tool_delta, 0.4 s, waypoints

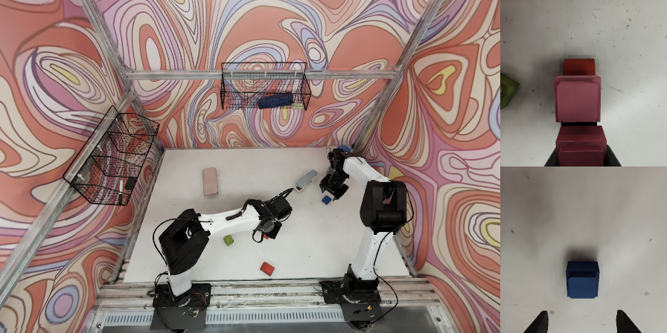R 361 814 502, 0 100 0, 67 0 -74, 54. L 71 810 341, 15 96 26, 85 1 -53, 31. Camera 876, 0 77 64, 100 0 0

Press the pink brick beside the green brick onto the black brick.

R500500500500500500501 L503498508500500500469
